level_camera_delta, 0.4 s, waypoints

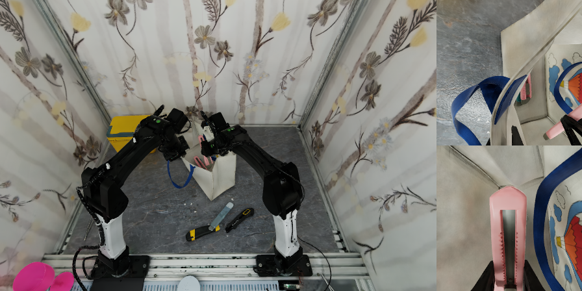R -49 710 543, -45 83 32, 83 26 50, 29. L -153 690 503, 14 97 22, 86 -23 45, 12. Camera 892, 1 78 63, 100 -1 0

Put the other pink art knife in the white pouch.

R492462498509498508471 L500500500500500500488
